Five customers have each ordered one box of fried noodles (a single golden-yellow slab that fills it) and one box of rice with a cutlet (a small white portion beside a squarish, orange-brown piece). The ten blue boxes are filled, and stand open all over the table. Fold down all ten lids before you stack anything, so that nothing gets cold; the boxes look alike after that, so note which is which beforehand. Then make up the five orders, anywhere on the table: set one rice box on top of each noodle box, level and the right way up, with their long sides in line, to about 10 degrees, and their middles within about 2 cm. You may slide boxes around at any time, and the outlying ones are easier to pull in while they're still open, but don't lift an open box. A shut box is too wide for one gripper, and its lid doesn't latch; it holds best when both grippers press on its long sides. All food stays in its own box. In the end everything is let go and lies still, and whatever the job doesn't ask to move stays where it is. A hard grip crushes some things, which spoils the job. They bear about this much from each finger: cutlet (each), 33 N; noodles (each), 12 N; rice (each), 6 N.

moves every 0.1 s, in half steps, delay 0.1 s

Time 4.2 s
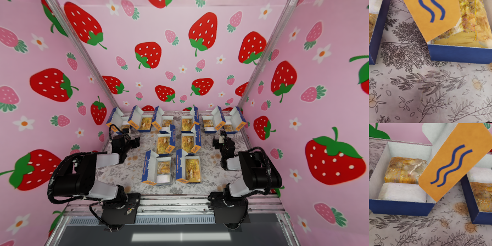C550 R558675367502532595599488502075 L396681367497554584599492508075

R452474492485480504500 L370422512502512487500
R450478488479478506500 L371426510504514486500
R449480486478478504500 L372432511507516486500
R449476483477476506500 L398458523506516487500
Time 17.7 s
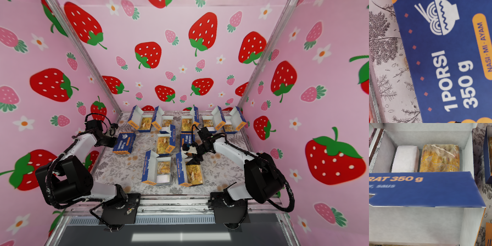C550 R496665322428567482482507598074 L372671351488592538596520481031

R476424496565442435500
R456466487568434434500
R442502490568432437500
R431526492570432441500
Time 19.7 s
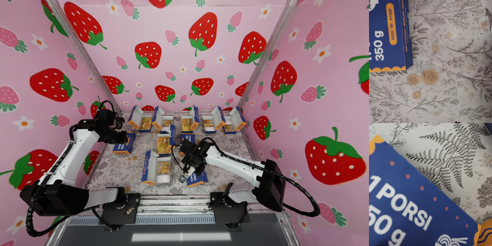C550 R505672309485599502423487562074 L407647339503596528600497499031

R528496584515566503500 L625528403473496501500
R525492596511588505500 L619526404479498503500
R526496606509602504500 L617524407484498506500
R527498614509610504500 L616522409487498508500
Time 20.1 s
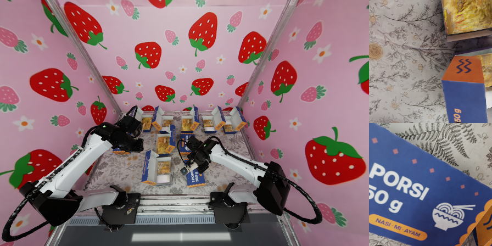C550 R511673315485599504446488583074 L434648325510598520599492489031

R528502617508612503500 L614522415489496509500
R529500615508608503500 L610534429488488514500
R529500615511602502500 L605542443491480518500
R525498600513576499500 L587582459491468528500
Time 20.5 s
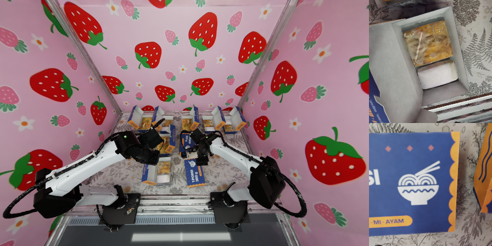C550 R516674325488599505495494600074 L457650309512598513598491481031

R519498587516554498500 L573614474492458538500
R511496570518532495500 L550640485495454540500
R508496560518520495500 L540648490500454536500
R506496557519512493500 L519618493504466529500
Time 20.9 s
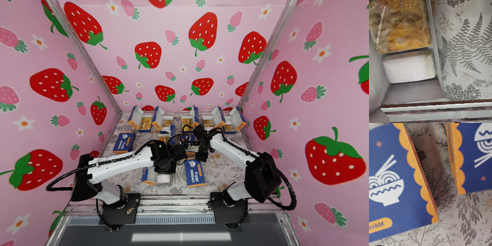C550 R518675330488599505520497598074 L473666302497600506600503495031

R506496557519510493500 L494594494506476528500
R506496557519508493500 L480558501506486523500
R507496555519508493500 L471538504506492521500
R507496548519506493500 L467526507506496521500
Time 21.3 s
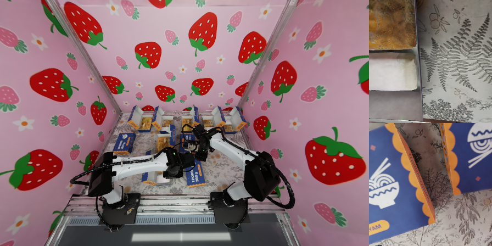C550 R518675332488599507523496597074 L478677301492600505600508506031

R508498534516504494500 L465526506503498521500
R504498522511502495500 L463526505503498521500
R504498512505502496500 L463526505503500521500
R502500504 L466522501501500520500
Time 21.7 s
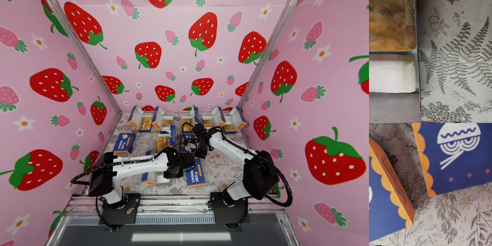C550 R519674337491599514524489596074 L477678301491599506599509507031

L473514501502500516500
L483504501501500510500
L488500499
L494500498
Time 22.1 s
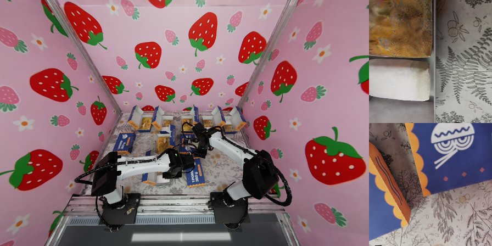C550 R519674338492599515525487596074 L474680301484598507598516507031

hold
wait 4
L506510502499500497500
L511520502501500496500
L512538503
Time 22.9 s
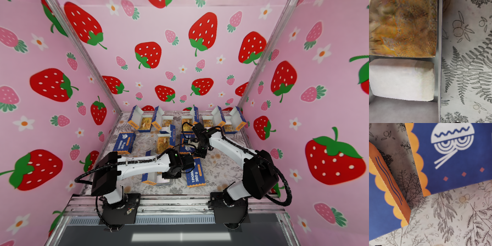C550 R519674338492599515525487596074 L473681301482598507598517507031

L516552506502500494500
L512548503501500496500
L511538502
L514518504502500494500
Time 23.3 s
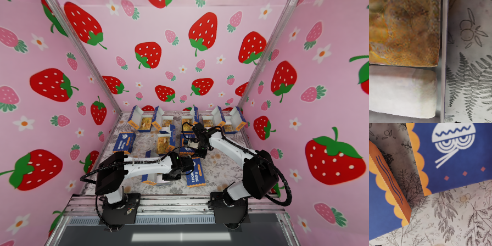C550 R519674337492599515525488596074 L472688301480598506598520507031

L516506506503500492500
L516500506502500494500
L514500504502500494500
L514500504502500494500
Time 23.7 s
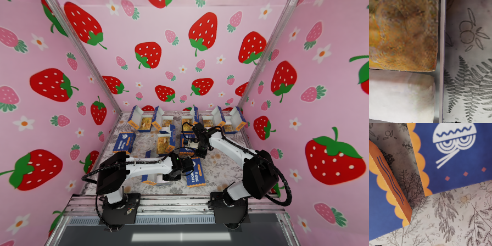C550 R519674337492599514525488596074 L472690301480598506598519507031

L514500504
L512498503
L508498503
L506498502
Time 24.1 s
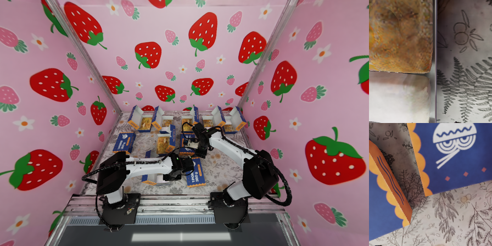C550 R519674337492599514525488596074 L473690301482598507598518507031

L504498501
hold
hold
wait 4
L502498501498500499470
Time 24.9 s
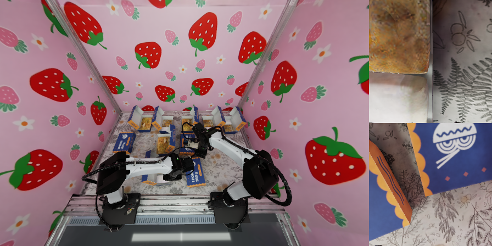C550 R519674337492599514525488596074 L473690301482598507598517507031

L502498501498500499470
L503498499500500500488
hold
L496498499498496499500
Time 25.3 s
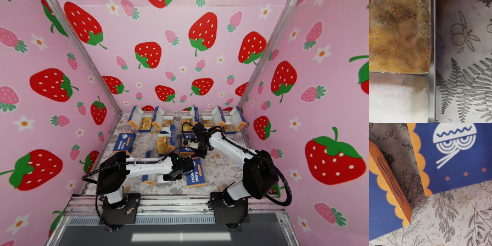C550 R519674337492599514525488596074 L473690301483598507598517508002

L487498501498492499500
L463496502500482500499
L440496501498470499499
L403496501500460500499
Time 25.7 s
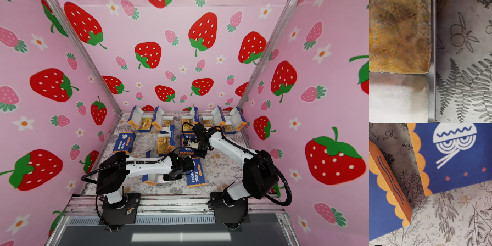C550 R519674337492599514525488596074 L473690302483598507598516510002

L380496500498454503499
L374496510498460503499
L377496522498466503499
L381496541501476503499
